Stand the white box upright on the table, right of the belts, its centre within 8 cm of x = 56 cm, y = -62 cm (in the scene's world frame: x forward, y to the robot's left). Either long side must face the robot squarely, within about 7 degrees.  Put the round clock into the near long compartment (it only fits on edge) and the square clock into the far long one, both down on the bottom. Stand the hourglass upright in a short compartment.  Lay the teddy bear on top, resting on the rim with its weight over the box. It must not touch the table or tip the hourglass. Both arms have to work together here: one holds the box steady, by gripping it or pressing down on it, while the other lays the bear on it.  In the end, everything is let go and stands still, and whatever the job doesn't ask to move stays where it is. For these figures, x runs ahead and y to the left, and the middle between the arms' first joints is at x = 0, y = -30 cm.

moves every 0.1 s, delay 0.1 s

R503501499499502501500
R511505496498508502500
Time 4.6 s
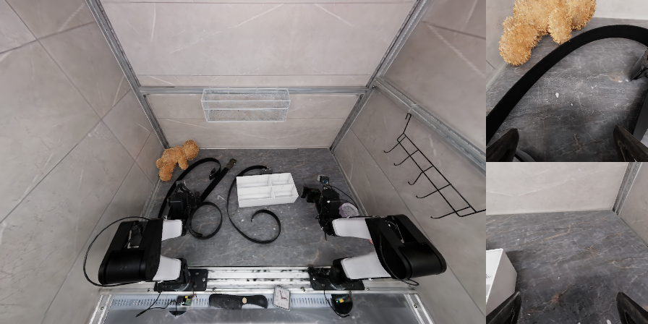C550 R594673361512534593599498488095 L429684351475551582597505526094

R522509491495516504500
R536512484494526506500
R548514475493535506500
R557510467495542505500
R562507459496547503500
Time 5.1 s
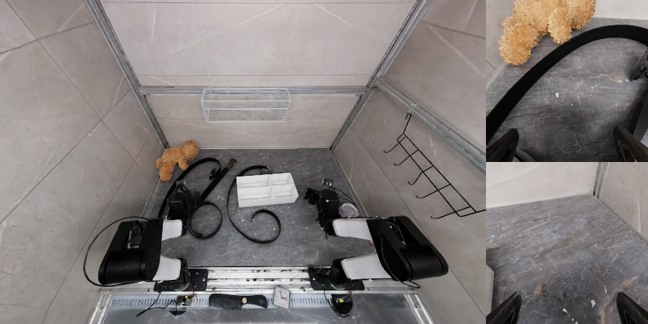C550 R603678357529542586595501468095 L429684351475551582597505526094

R562503452498549500500
R559497448501549497500
R553490448503546494500
R545485451504540492500
R536482459505533491500
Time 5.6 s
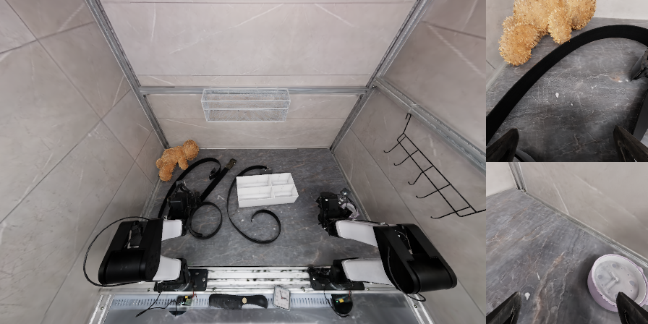C550 R622681340568544559566499425095 L429684351475551582597505526094

R526483469505524491500
R517486481503516493500
R511488489503511495500
R508489493502507496500
R506489496502506497500
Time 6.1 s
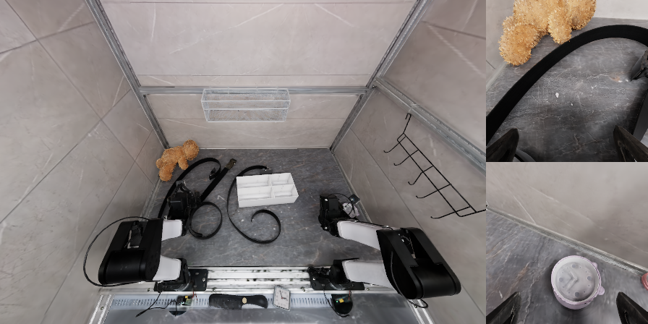C550 R628679332581539544548498413095 L429684351475551582597505526094

R506490497502505497500
R505490498502505497500
R504491498502503498500
R503494498
R502497499
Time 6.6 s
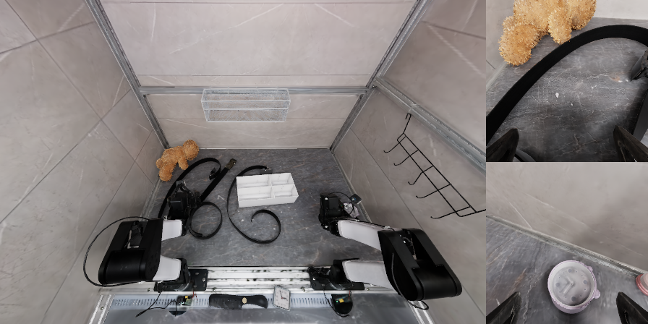C550 R630676331584536541545498411095 L429684351475551582597505526094

hold
hold
R499502500
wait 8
R509513504500498500500
R518523507500496500500
R519524507500495500500
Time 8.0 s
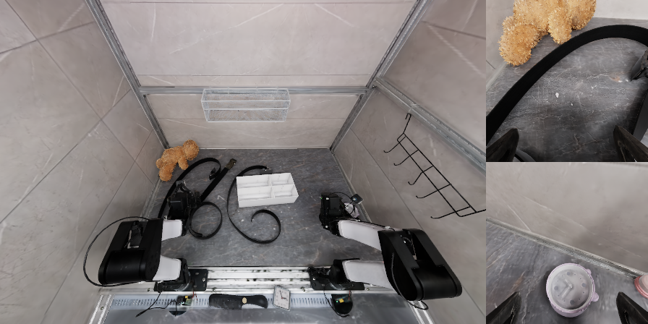C550 R632678331585536540544497410095 L429684351475551582597505526094

R515519512503492501500
R510510519508491501500
R509510518508492501500
R506507514507493500500
R504503513507494500500
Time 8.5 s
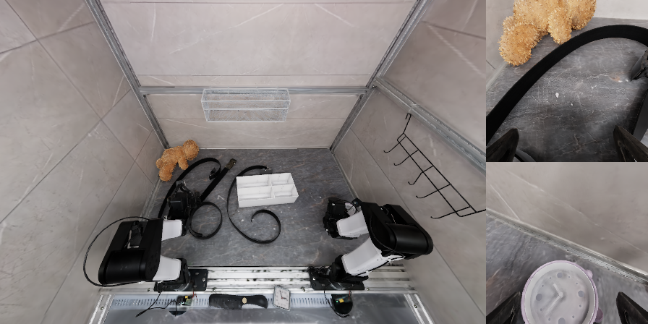C550 R639689332583538540546493412095 L429684351475551582597505526094

R503502511507495500500
R503503509506496500500
R502504507505497500500
R502503507505497500500
R502502507504497501500
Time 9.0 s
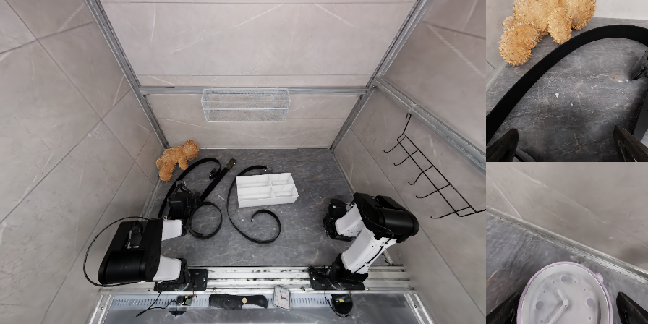C550 R640692334582537543548495413095 L429684351475551582597505526094

R503502507504498501500
R502500507504498501500
R501499507504497500500
R500497506504497500500
R500496505504498500500
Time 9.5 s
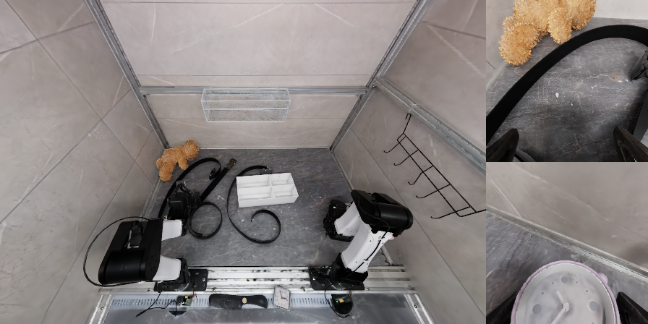C550 R641694335582537544549495413095 L429684351475551582597505526094

R499496505504498501500
R499497504503498501500
R499498503503498501500
R500498502
hold
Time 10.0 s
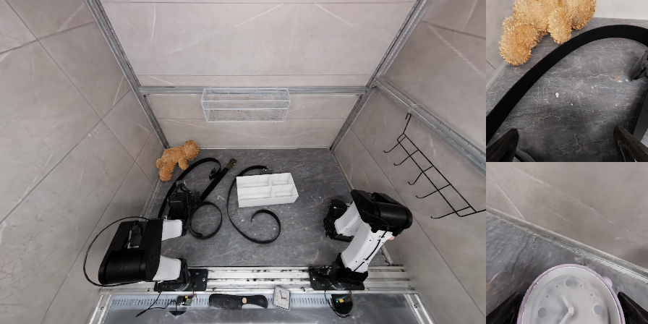C550 R641693336581536546550498413095 L429684351475551582597505526094

hold
R499502498
R499502498
R500501498
hold
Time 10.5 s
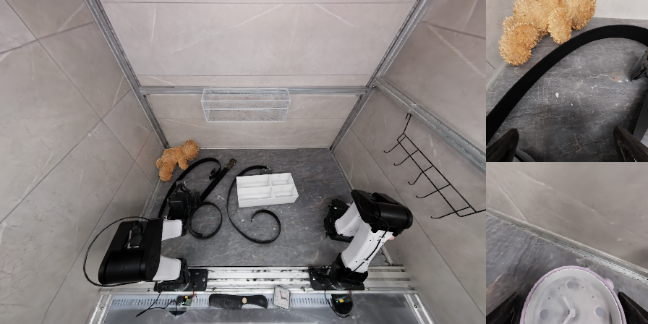C550 R641693336581536547551499414095 L429684351475551582597505526094

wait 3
R500500500499500500465
R500501500499500500465
R500501500499500500480
R500500500499501500484
R500500500499500500484
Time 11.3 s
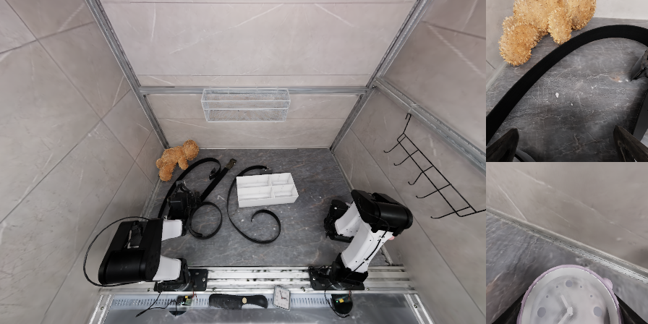C550 R641693336581536547551499414077 L429684351475551582597505526094

R500500500499501500484
R499477500
R498454500
R485439502497497501490
R473441503493494503490
R458458502483490506490
R452470498476489507490
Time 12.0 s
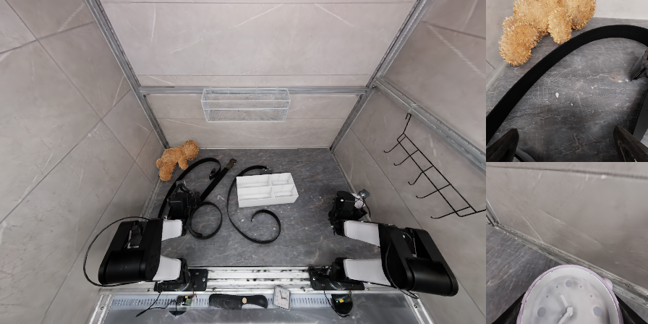C550 R636671339577534553556504417077 L429684351475551582597505526094

R448478494473489507490
R448481492474490507490
R452489490476491506490
R457494490479493505490
R463500491482494505490
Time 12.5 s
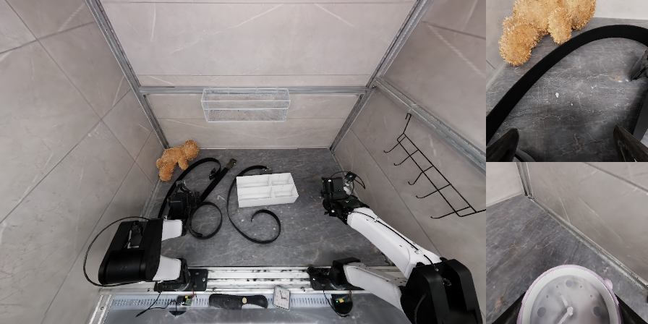C550 R614658343562554557571490431077 L429684351475551582597505526094

R462504495484493505490
R459502498486492506490
R458501501488492507490
R456500503488491508490
R455500503488491508490
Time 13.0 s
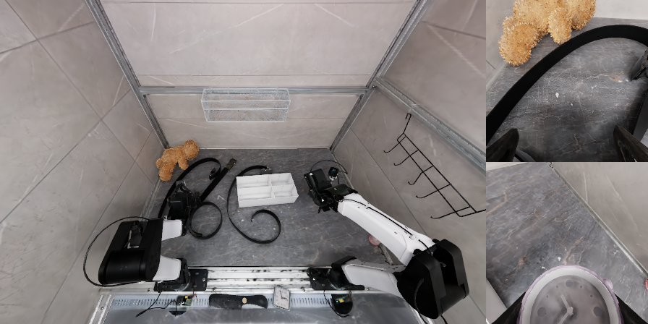C550 R598659343552568551580481444077 L429684351475551582597505526094

R456500503488491507490
R455500503488491507490
R455501503488491507490
R456501503488491507490
R454501503488490508490
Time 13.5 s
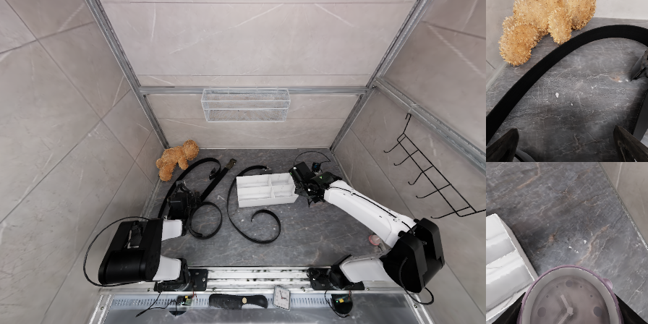C550 R580659345540579546589480458077 L429684351475551582597505526094

R453501502487490508490
R454500502487490507490
R453501501487489507490
R453502500486488507490
R455502500486488506490
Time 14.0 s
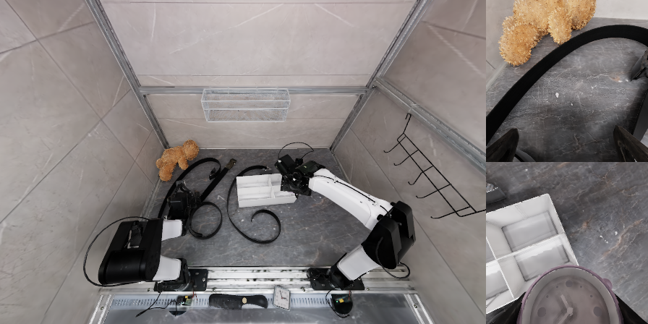C550 R563659348526588538595484473077 L429684351475551582597505526094

R453503500486487506490
R453504499485487506490
R454504498485487506490
R454506498485487506490
R454507497485487505490
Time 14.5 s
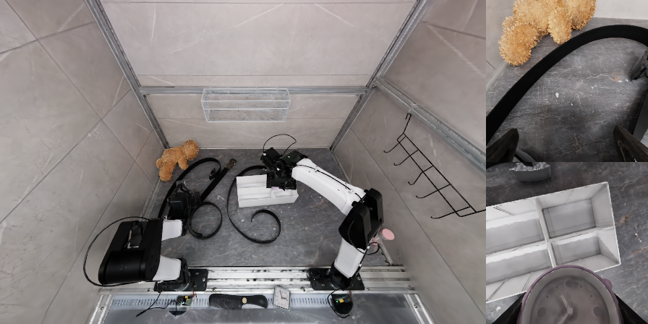C550 R545660351514595528599489489077 L429684351475551582597505526094

R457508495485487505490
R468507493488490504490
R475506491489491503490
R478504492490493502490
R477504495492493502490
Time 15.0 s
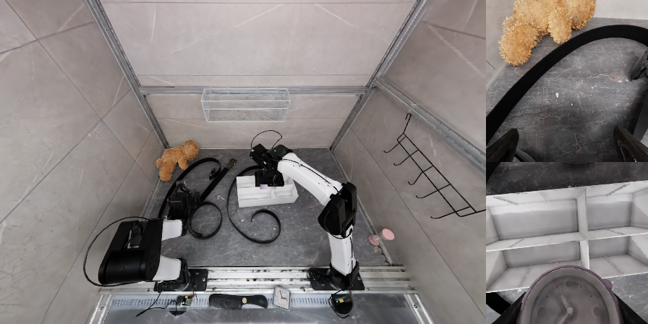C550 R532662352505599516600494501077 L429684351475551582597505526094

R478506495492493502490
R483507492492494501490
R485505493493495501490
R487504493494495501490
R487504493494495501490
